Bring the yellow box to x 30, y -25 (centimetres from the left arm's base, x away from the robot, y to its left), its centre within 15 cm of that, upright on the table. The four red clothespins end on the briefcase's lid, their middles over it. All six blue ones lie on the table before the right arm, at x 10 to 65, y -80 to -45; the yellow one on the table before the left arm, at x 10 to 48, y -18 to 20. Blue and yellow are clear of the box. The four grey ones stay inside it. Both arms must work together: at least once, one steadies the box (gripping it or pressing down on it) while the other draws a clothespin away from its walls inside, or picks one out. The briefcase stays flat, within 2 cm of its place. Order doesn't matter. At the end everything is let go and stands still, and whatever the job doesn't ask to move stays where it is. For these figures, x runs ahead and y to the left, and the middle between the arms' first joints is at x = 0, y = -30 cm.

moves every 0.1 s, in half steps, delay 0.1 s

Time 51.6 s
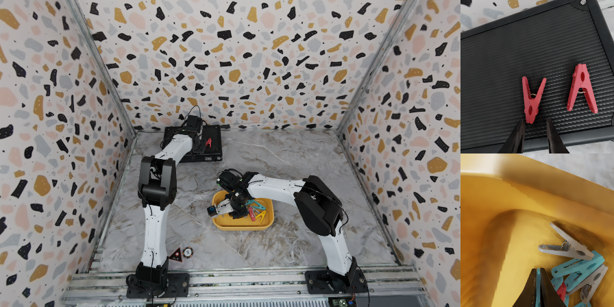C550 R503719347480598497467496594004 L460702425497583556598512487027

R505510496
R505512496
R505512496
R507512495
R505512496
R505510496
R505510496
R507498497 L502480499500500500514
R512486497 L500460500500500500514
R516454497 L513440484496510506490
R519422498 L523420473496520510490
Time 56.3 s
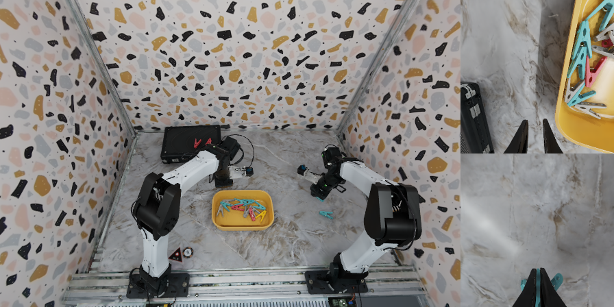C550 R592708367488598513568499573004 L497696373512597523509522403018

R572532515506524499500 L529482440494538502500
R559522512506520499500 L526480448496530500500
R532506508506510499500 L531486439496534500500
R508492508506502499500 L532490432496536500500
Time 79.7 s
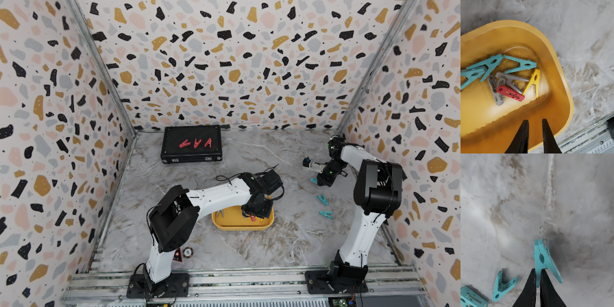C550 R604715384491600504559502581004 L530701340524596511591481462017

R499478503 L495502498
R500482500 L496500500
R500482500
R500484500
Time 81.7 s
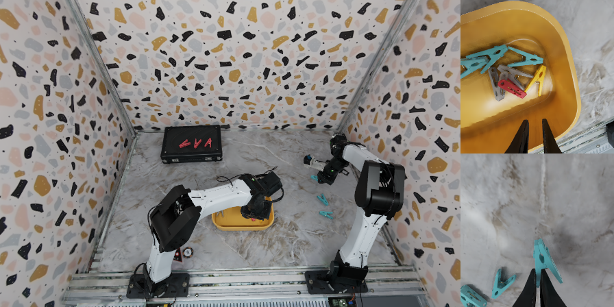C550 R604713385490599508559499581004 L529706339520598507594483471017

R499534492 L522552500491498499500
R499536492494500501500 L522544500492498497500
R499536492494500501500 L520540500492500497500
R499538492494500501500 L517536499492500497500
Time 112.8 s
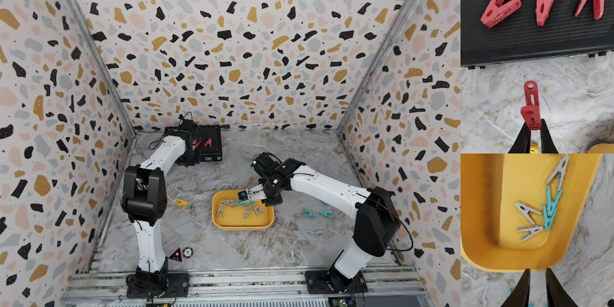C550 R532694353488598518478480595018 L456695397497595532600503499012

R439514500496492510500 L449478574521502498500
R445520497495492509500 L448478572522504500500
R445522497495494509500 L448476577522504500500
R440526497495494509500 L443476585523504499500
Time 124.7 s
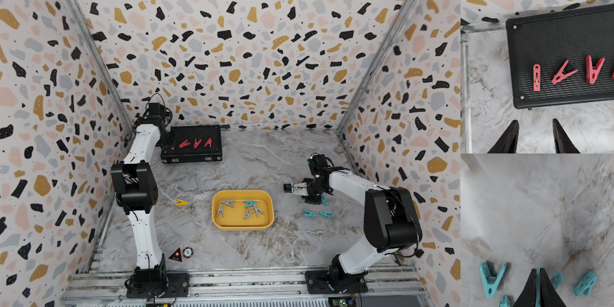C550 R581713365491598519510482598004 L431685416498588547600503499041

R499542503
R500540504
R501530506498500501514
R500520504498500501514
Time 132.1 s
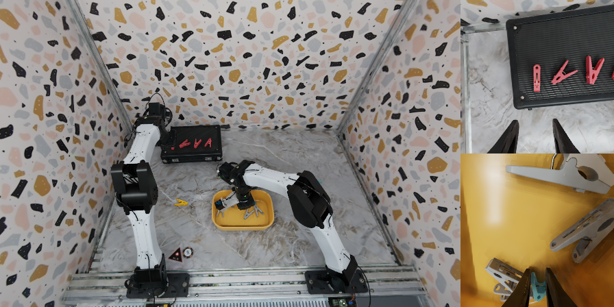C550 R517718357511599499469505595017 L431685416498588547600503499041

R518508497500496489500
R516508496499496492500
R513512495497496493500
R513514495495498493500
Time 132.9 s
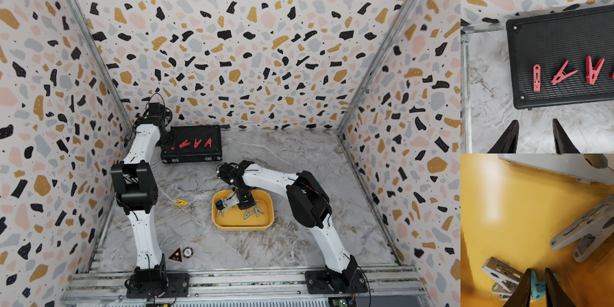C550 R518719357513599500469504595013 L431685416498588547600503499041

R512514493496498495494
R512514493496498495495
R512514493496498495495
R512512493496498495500
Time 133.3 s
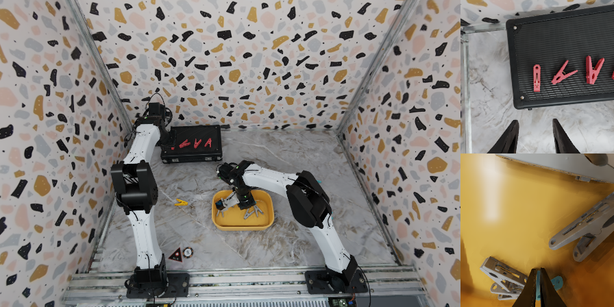C550 R518719357514599500469504595004 L431685416498588547600503499041

R512512493496498495500
R511512491496498495500
R512512493496498495505
R511512491496498495500
R511514491496498495500
R511512491496498495500
R511512491496498495500
R511512491496498495500
R511512491496498495500
R511512491496498495500
R509500492496498495500
R508488492496498495500
R501458493496498495500
R496428495
R490392498500508500500
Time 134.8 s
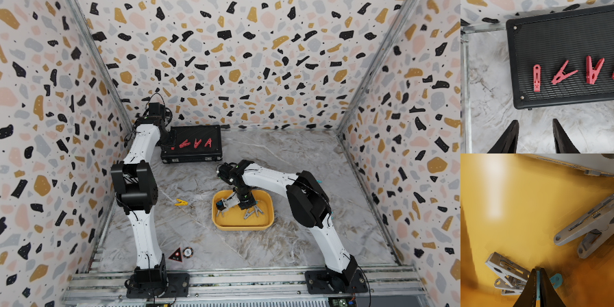C550 R518714358515599499468506595003 L431685416498588547600503499041

R491366495501516502500
R530374505500528500500
R566390513499540498500
R593430519497540497500
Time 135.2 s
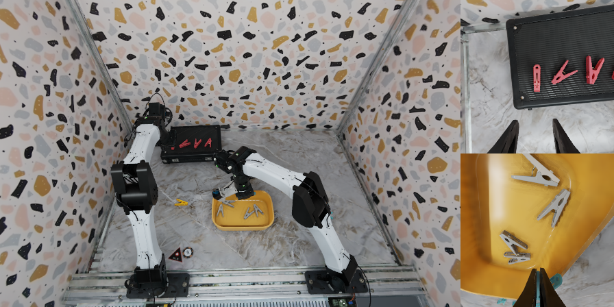C550 R518701359515599499476505597003 L431685416498588547600503499041

R601444533501538502500
R594450536505534507500
R583456532508528508500
R572462537510526509500
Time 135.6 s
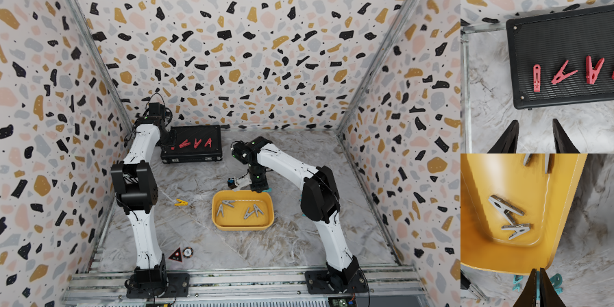C550 R537699366518598492497509600003 L431685416498588547600503499041

R572466541511524511500
R572472546513526510500
R572476547514526512500
R570478548515524511500
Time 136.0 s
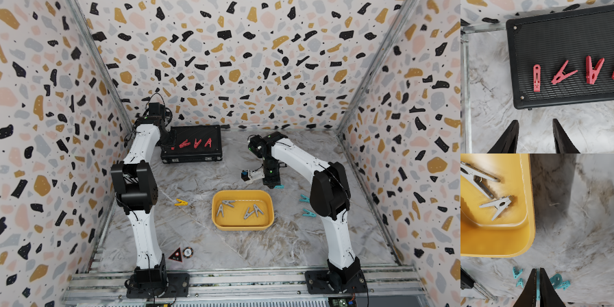C550 R550700372516598490511509599003 L431685416498588547600503499041

R568484547515524509500
R566488548515522509500
R566492548515522509500
R567502545514522507500
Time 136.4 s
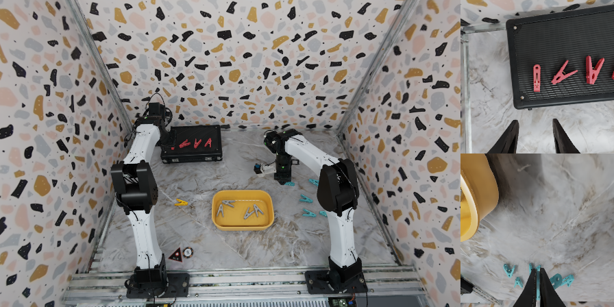C550 R563703378514598489525507597003 L431685416498588547600503499041

R565512546514522507500
R559516542513520505500
R539510536511514506500
R530514531509512505500
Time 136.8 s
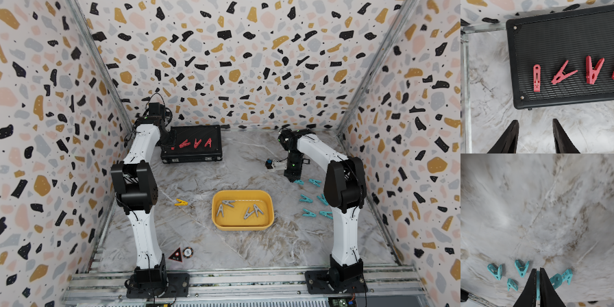C550 R572706383512599491535504594003 L431685416498588547600503499041

R524518527506510504500
R525522522506510504500
R524520520503510503500
R521514519505510502500
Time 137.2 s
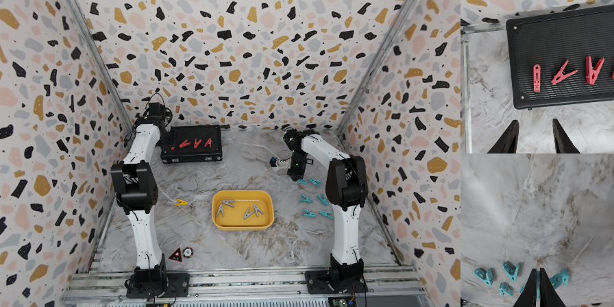C550 R576710385511599491539503592003 L431685416498588547600503499041

R515508520506508504500
R512504519506506504500
R512502517506506504500
R513504516505508502500
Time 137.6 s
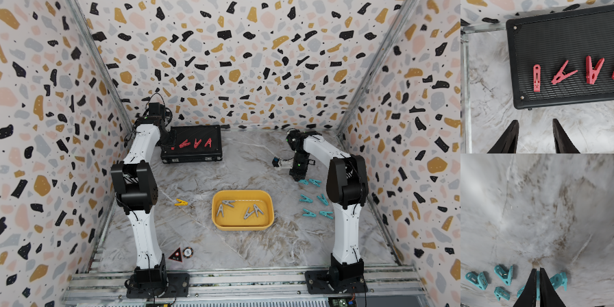C550 R579712387511599492542503591003 L431685416498588547600503499041

R513506516505508502500
R508502514505506502500
R505498511506504504500
R502494510505504502500
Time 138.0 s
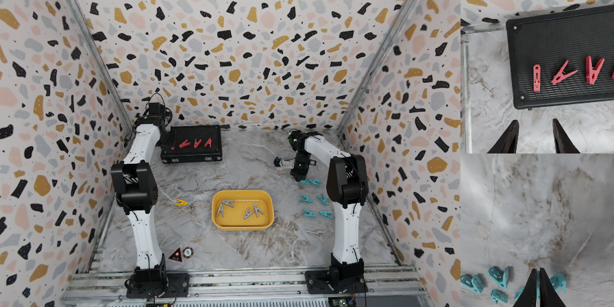C550 R580713387511599492543503590003 L431685416498588547600503499041

R501494508503504503500
R503492507503504503500
R503494507
R501492506
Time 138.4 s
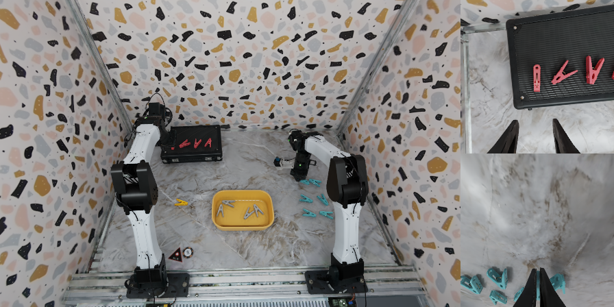C550 R580713388511599492543503590003 L431685416498588547600503499041

R499492507
R496494506
R496492506
R496492506
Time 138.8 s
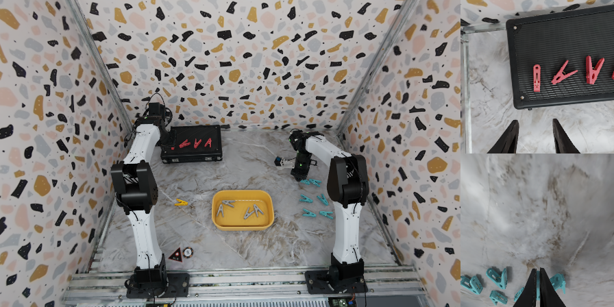C550 R580713388510599492545503589003 L431685416498588547600503499041

R498494505
R500494504
R499496503
R499494503
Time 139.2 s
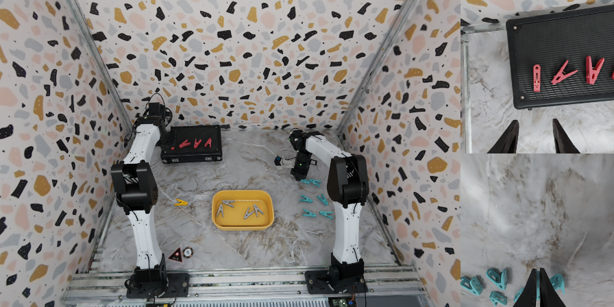C550 R580713388510599492545503589003 L431685416498588547600503499041

R501496502
R500496500
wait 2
R500506500
R499516498
R501528497
R502540495
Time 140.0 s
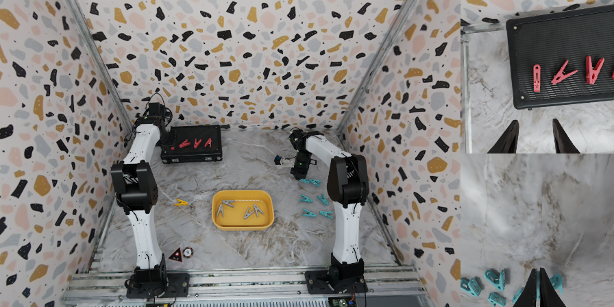C550 R580714389509599494545501589003 L431685416498588547600503499041

R501542493
R501540493
R501534493497500499514
R502530490496500500513
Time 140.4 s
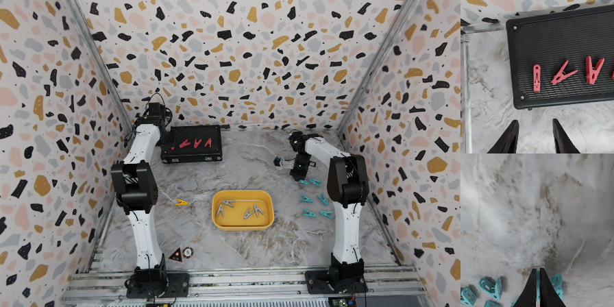C550 R580717390509600496545500590012 L431685416498588547600503499041

R502526490496500500508
R502522488
R502522488493500499500
R501520487493500499500
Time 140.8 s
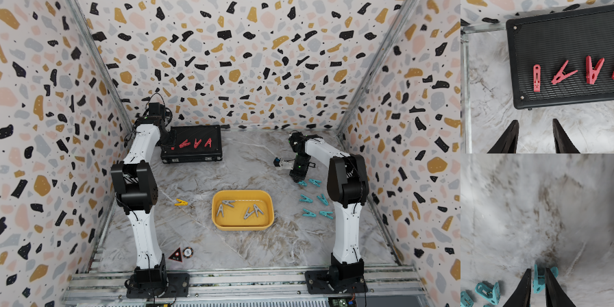C550 R580717390509600496545499590016 L431685416498588547600503499041

R502500488493500499500
R502484488493500499500
R504444483
R502408480
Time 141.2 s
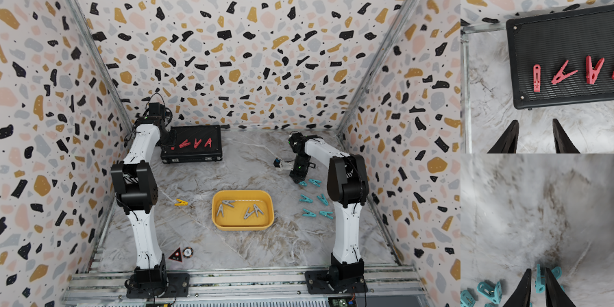C550 R580716388509599493545502589016 L431685416498588547600503499041

R505380461500500500526
R508360438503498501526
R507384445503498501514
R504424459
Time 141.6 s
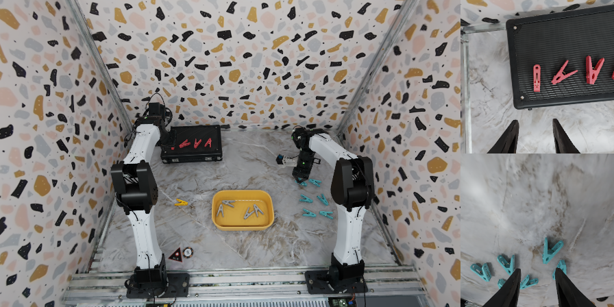C550 R581701383509599495545500589041 L431685416498588547600503499041

R502472475
R502492484
R500494489
R501494491
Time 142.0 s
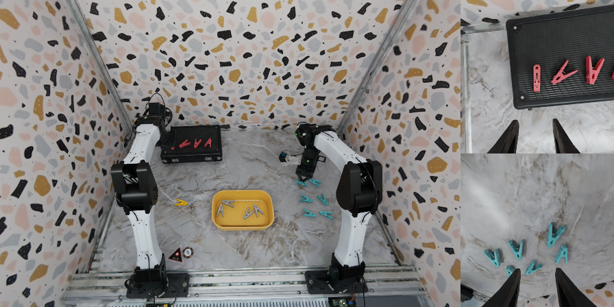C550 R581698381509599494545501589042 L431685416498588547600503499041

R499494494
R498494496
R499494498
R498494501
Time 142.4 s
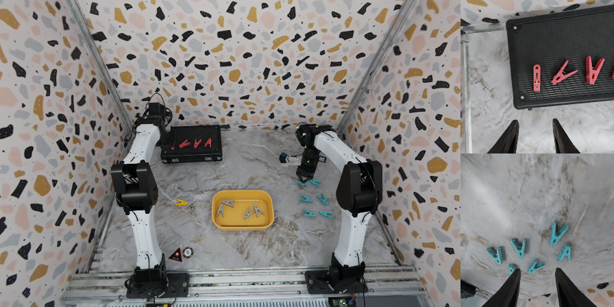C550 R582698380509599492545503589042 L431685416498588547600503499041

R499496503
R499496503
R500494504
R499496503
R499496503
R500496504
R500496504
R499496503
R499496503
R499496503
R501496502
R501496502
R501496502
R499496503
R499496503
hold
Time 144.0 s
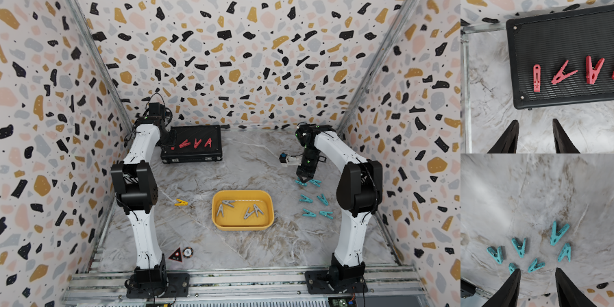C550 R581697380509599493544502590042 L431685416498588547600503499041

hold
hold
hold
hold
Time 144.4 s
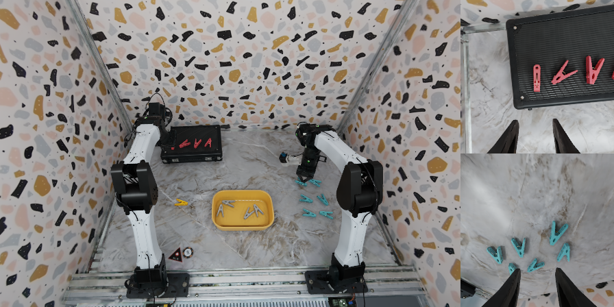C550 R581697380509599493544502590042 L431685416498588547600503499041

hold
hold
hold
hold
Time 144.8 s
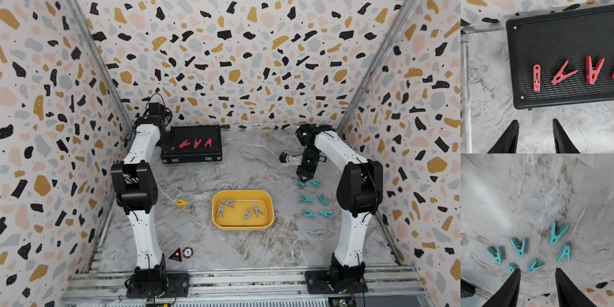C550 R581697380509599493544502590042 L431685416498588547600503499041

hold
hold
hold
hold
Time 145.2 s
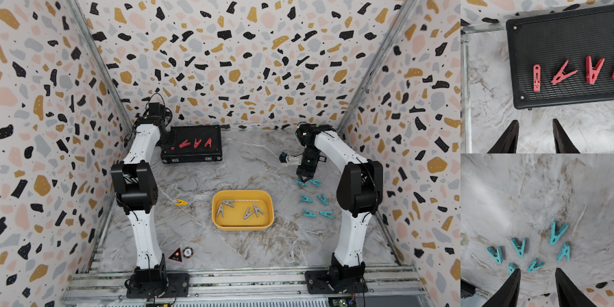C550 R581697380509599493544502590042 L431685416498588547600503499041

done
